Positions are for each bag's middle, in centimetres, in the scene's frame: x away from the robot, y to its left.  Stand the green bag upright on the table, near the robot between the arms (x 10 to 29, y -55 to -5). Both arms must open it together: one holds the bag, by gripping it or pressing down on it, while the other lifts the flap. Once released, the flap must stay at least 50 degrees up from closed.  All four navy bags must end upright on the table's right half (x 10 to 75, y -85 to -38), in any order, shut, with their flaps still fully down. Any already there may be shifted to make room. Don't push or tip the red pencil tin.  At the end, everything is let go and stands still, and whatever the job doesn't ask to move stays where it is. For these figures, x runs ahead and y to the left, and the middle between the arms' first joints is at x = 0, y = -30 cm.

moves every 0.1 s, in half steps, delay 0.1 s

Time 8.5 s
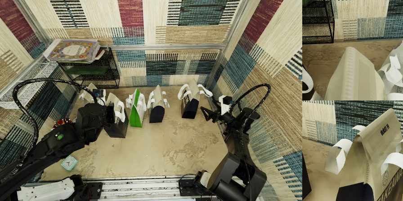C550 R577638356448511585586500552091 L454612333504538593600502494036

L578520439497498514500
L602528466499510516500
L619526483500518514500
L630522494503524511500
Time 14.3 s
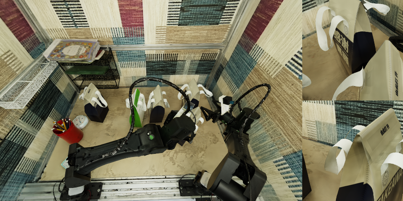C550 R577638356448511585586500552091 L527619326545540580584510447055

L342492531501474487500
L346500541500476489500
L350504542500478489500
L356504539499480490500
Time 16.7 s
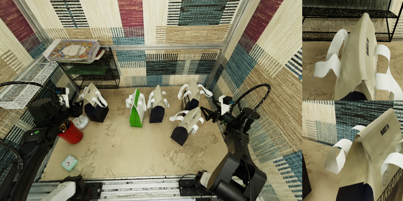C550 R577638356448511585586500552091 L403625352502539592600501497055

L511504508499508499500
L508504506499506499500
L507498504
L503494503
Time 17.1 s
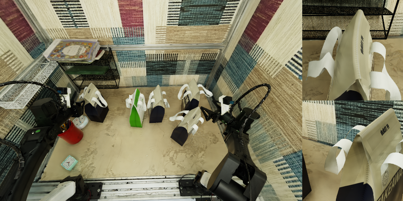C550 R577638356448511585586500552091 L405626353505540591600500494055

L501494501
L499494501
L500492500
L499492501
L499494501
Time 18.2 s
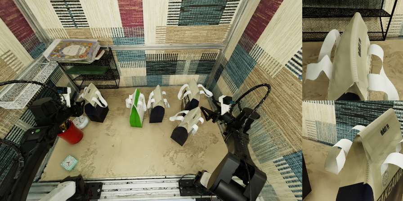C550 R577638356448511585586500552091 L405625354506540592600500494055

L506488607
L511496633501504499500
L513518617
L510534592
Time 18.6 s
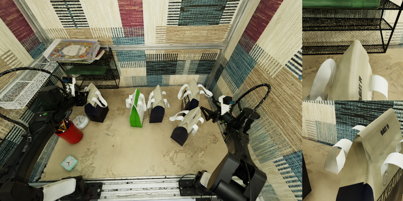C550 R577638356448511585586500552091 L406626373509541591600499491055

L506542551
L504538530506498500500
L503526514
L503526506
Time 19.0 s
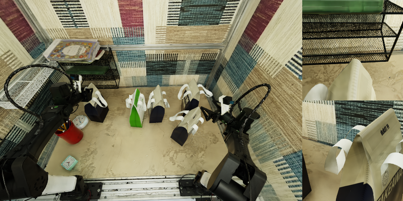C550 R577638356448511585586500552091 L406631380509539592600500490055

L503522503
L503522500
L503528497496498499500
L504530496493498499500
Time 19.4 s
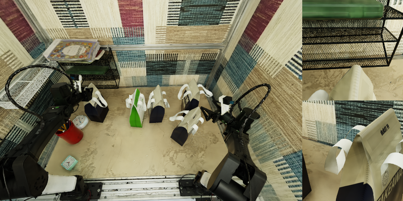C550 R577638356448511585586500552091 L406630381509537593600501490055

L503526497493498499500
L501514499
L500508497
L500506497
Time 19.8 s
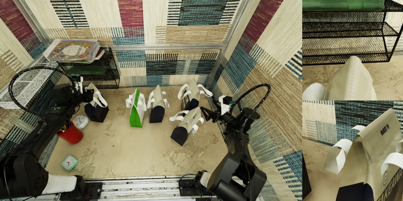C550 R577638356448511585586500552091 L406633380508539592600500491055

L500506497
L501504499
L501506499
L501504499
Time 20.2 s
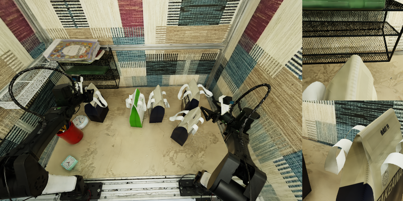C550 R577638356448511585586500552091 L406633380508539592600500491055

hold
hold
hold
hold
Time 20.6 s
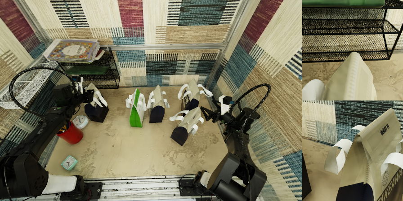C550 R577638356448511585586500552091 L406633380508540591600500491055

hold
L500500500500500500495
L500498500500500500495
L500500500500500500490
L500498500501500499490
L500498500501500499490
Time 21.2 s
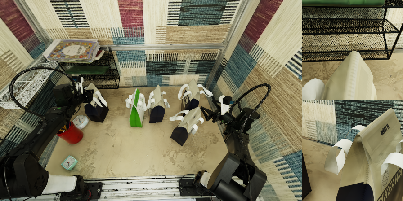C550 R577638356448511585586500552091 L406634380508540591600500491042

L500498500501500499490
L500498500501500501490
L500498500501500501490
L500498500501500501490
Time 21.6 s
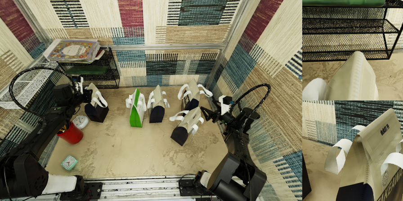C550 R577638356448511585586500552091 L406634380508540591600499492033

L500498500501500501495
L500498500501500501495
L500498500501500501495
L500498500501500501505
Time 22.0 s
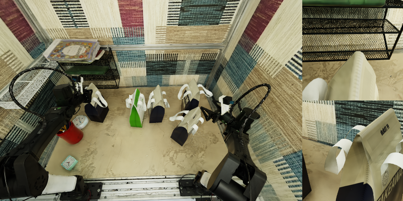C550 R577638356448511585586500552091 L406634380508540591600499492033

hold
hold
L503474497
L507450493
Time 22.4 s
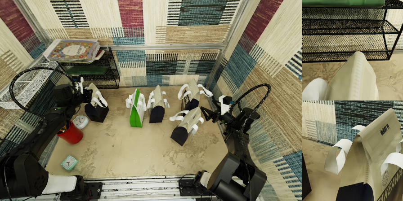C550 R577638356448511585586500552091 L407634380508540592600500492033

L527422473500496500500
L547398453503492500500
L571394424504488499500
L581402403506484497500
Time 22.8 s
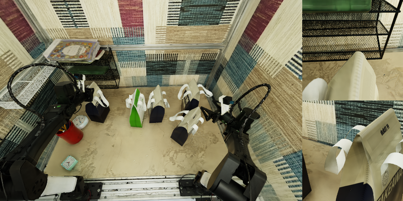C550 R577638356448511585586500552091 L415625376508541591600501491033

L578424391503480497500
L569448388501476499500
L558466386499476499500
L552478383499476499500
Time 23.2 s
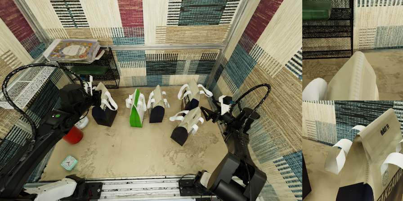C550 R577638356448511585586500552091 L437614356507538592600501492033

L548490381497476500500
L547498383497478500500
L552506394497478500500
L557506404499480501500
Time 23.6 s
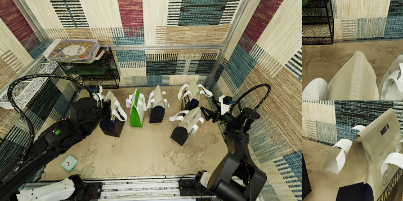C550 R577638356448511585586500552091 L453615336508540591600501490033

L569500422501480501500
L582496441503480500500
L591496458504478499500
L595496465504480499500
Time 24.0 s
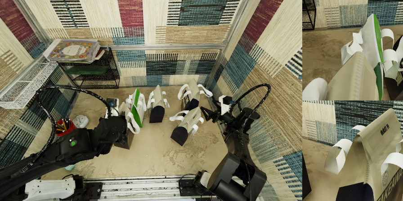C550 R577638356448511585586500552091 L471617326508541591600502490032

L599494469506482497500
L602492472507484499500
L603494473507484499500
L603496476507486501500
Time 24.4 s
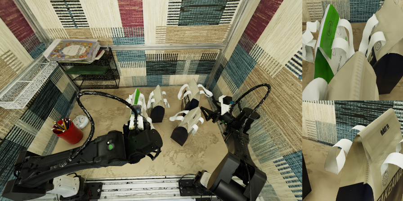C550 R577638356448511585586500552091 L497619320507541591600499493032

L595510479506488503500
L583522482506488506500
L555534487506488508500
L534540492506490508500
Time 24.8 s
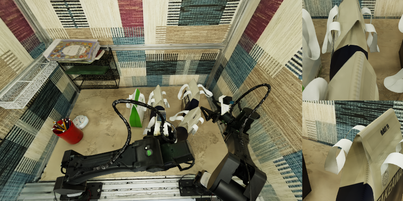C550 R577638356448511585586500552091 L516625316505541591600497495032

L507540496506492511500
L497530500507492507500
L492526503508494506500
L493534504507494507500
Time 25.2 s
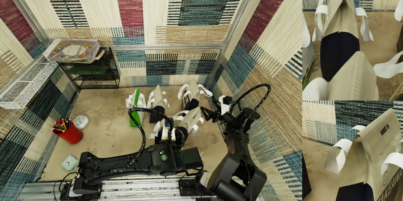C550 R577638356448511585586500552091 L517631315503541591600499497032

L493522504506496506500
L490500504506496503500
L489500506
L487502504
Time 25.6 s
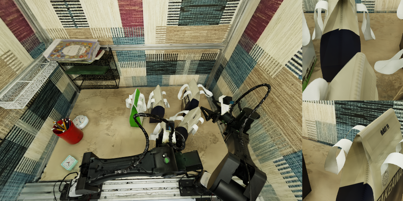C550 R577638356448511585586500552091 L518633315502538592600500497032

L487502504
L489502503
L489502503
L489502503
L492502503
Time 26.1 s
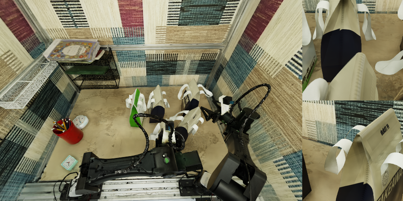C550 R577638356448511585586500552091 L517633315502538592600499498032

L493500501
L496500501
L497500500
L497500500500502503524
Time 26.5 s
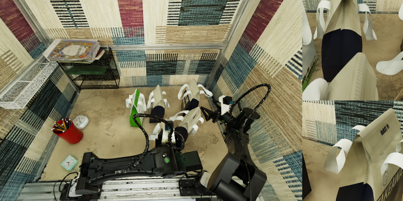C550 R577638356448511585586500552091 L517633315502538592600499499032

L497500500500502503524
L500500500501502501515
L503488500
L503486500500500494500
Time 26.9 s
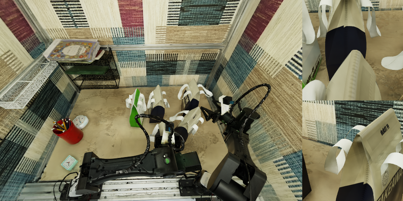C550 R577638356448511585586500552091 L516635315500539592600504498055

L503486500501500493500
L499458499501500493500
L494430497501502493500
L470412507503506494500
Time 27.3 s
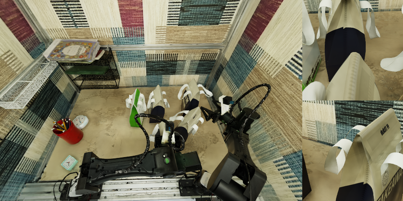C550 R577638356448511585586500552091 L516628315503538593600499497055

L446420517503512503500
L407458537507518507500
L385476558511522500500
L380508563518514493500
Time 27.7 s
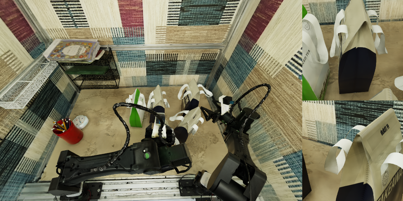C550 R577638356448511585586500552091 L499623319505537593599507492055

L400518561528508483500
L429532554531506483500
L442540552528508486500
L463518545524508484500
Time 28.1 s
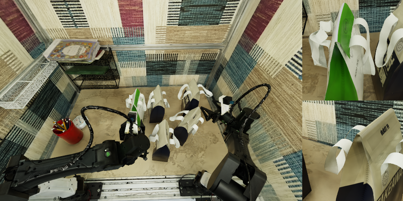C550 R577638356448511585586500552091 L476634328505526596599509493055

L474496537523508480500
L501478521518508482500
L513478513513508484500
L520482506508508489500
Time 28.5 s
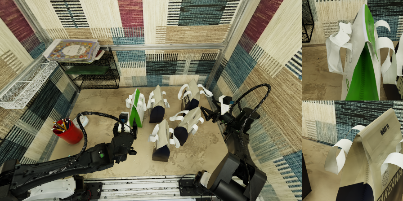C550 R577638356448511585586500552091 L473633331507518598600504492055

L516492504503506492500
L511498503501506493500
L511502503500504494500
L508502503
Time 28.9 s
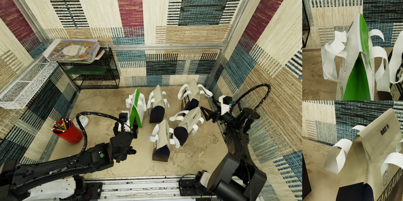C550 R577638356448511585586500552091 L474632332509517598600502491055

L506502503
L504504501
L503506500
L503506500
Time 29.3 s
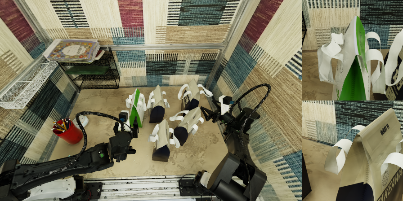C550 R577638356448511585586500552091 L474631332510517598599501490055

L501506501
L501506501
hold
hold
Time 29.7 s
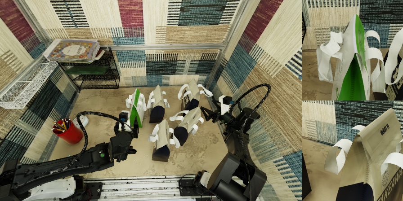C550 R577638356448511585586500552091 L475632332510517598599501490055

hold
hold
L500530506500500500535
L501560510500500500535
L504602527500500500519
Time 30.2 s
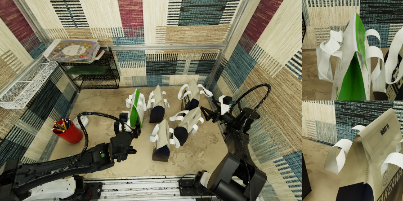C550 R577638356448511585586500552091 L474636332509518598600502490089

L507620541
L511596559504500493500
L517562568507502490500
L521512566511504486500
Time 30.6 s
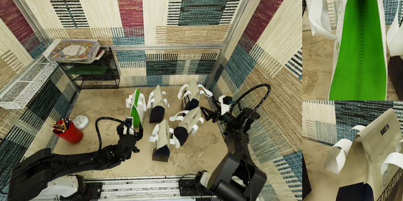C550 R577638356448511585586500552091 L473659341505522597600507493089

L521488558511506486500
L521472552510506487500
L524468552510506490500
L523472551507506493500
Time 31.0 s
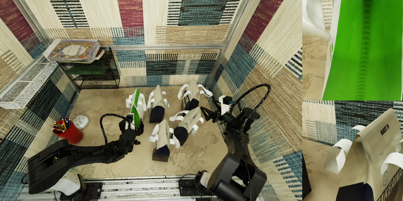C550 R577638356448511585586500552091 L474661350507520598600502493089

L518480550506506497500
L517482534504506499500
L516482518504504499500
L516480507504504499500
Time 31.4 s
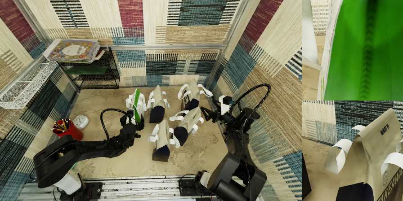C550 R577638356448511585586500552091 L474661355507520598600502492089

L514480506504504499500
L514480506504504499500
L514480506504502499500
L510484504
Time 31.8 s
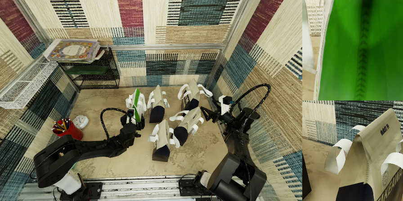C550 R577638356448511585586500552091 L475659355509518598600501491089

L506492503
hold
hold
hold
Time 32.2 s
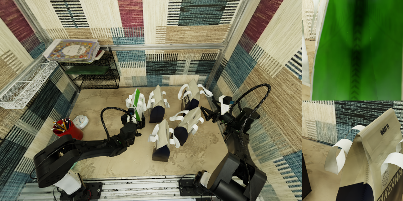C550 R577638356448511585586500552091 L476659356509518598600501491089

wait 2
L500498500501500499492
L500498500501500499492
L500500500500500500484
L499502499500500500484
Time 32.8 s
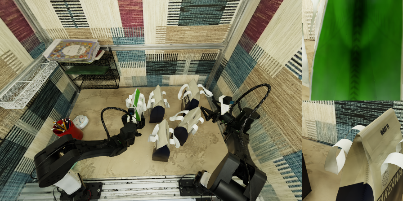C550 R577638356448511585586500552091 L476658356509517598600501491077

L499502499500500500484
L499502499500500500484
L499502499499500501484
L499504499499500501484
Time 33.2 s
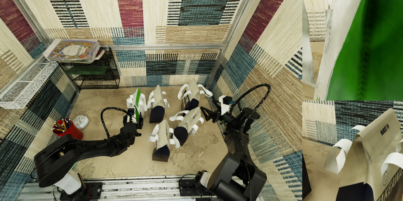C550 R577638356448511585586500552091 L476658356509517598600500491062

L499504499499500501492
L499504499499500501492
L499504499499500501492
hold
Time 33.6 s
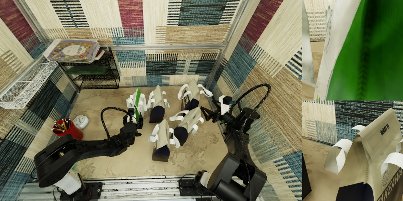C550 R577638356448511585586500552091 L476658356509517598600500491062

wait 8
R493472490499504499460 L494476497
R483444480494506497460 L492452497
R452408460492512494460 L473428487500504500490
R427380446490516490460 L458408480503506497490
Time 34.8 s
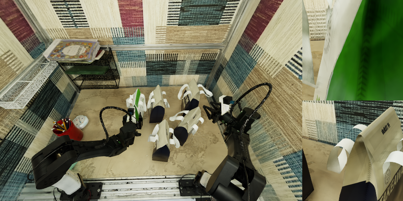C550 R576633354451513586587501549043 L475656354509520598599503490062

R393400432484518490460 L441414469506516494490
R380436425477524494476 L427442457504522496490
R378484423470528501494 L442476450501538501490
R387508423467534501500 L469486446501550501490
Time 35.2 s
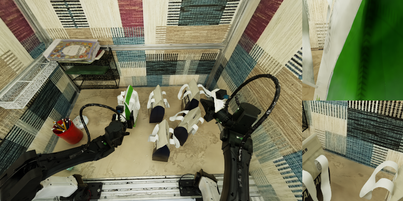C550 R548615340453518586587494549000 L460646348518519597598501482062

R400514425470542501500 L504484442503568500490
R412508424473548499500 L528480435503582497490
R431506428480556497500 L537484429503592497490
R435508429484562496500 L538492419503598497490
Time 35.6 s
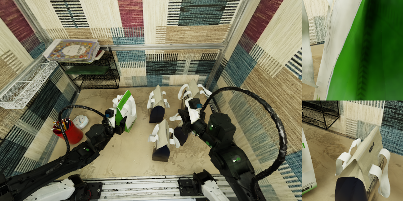C550 R524617325453529583587498550000 L458646341547520586588500452062

R422508422494560497500 L534498412506598497490
R410508415503558500500 L533498405506600497490
R404516418516554504500 L534496410507592496490
R405522425527548510500 L533494414508584494490
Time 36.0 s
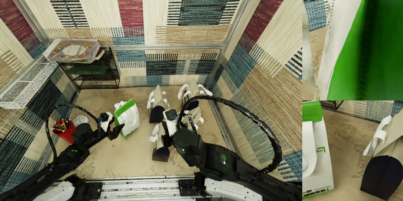C550 R505622311460538583589496545000 L458649334573522565567497426062

R418532452537538520500 L531512424510570493490
R426536474542526528500 L526530438510556493490
R431534484542512537500 L518538456511540494490
R418532486540502537500 L514524472516528493490
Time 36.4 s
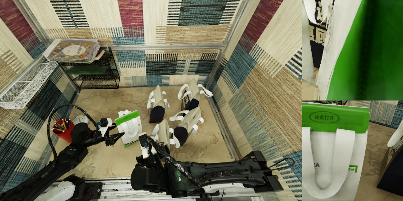C550 R488639303466522592592487537000 L461657325588522542544494410062

R428516496530498535500 L510510484518520493490
R441506503524498535500 L507520487513514496490
R465492504517498528500 L506514489508510497490
R483476503511500525500 L503510492504506499490
